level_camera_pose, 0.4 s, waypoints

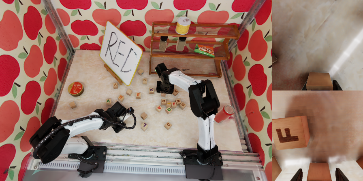R 167 929 534, 2 99 17, 99 0 -14, 48. L -96 934 321, 27 94 19, 57 0 -82, 30. Camera 955, -1 86 51, 100 1 0
R542732384502599517599500486048 L476734330527594519557500418030

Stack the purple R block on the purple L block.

R542726382502599515600499493048 L474729328523596517560500420016
